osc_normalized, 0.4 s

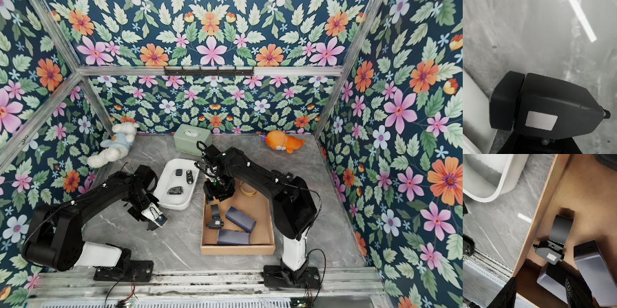R 227 -11 137, -14 28 -95, 40 -86 -32, 51. L 188 244 56, -6 -9 -99, -82 57 0, 35. Camera -157 -83 882, 64 1 -77, 3 -100 1

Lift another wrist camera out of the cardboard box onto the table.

[0.018, 0.022, -0.075, -0.084, 0.053, -0.074, -0.09, 0.005, 0.006, -0.105, 0.041, -0.043, 0.020, 1.00]
